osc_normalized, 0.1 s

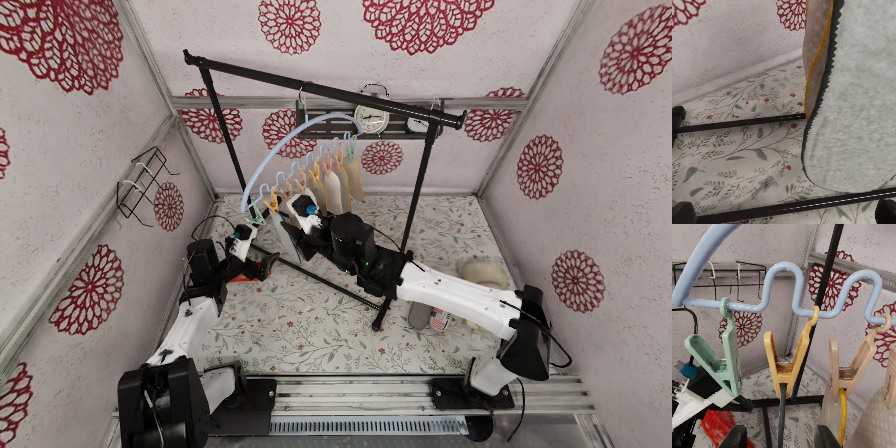R 289 146 387, 65 75 -8, 75 -64 15, 37. L 338 256 206, 78 -55 -31, -58 -81 -3, 93. Camera -121 49 865, 64 0 -77, -1 -100 0

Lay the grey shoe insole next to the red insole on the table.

[0.000, 0.000, 0.000, 0.000, 0.000, 0.000, 0.22, -0.050, -0.026, 0.019, -0.048, -0.017, -0.033, -0.99]
